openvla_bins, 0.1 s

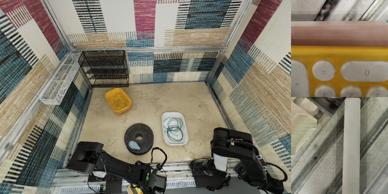R 574 434 733, 40 28 87, 63 61 -48, 43. L -7 477 684, 1 63 78, 62 61 -50, 83. Camera 869, -2 -63 -78

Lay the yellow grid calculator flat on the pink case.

128 128 128 128 128 127 117 128 128 128 128 128 128 192
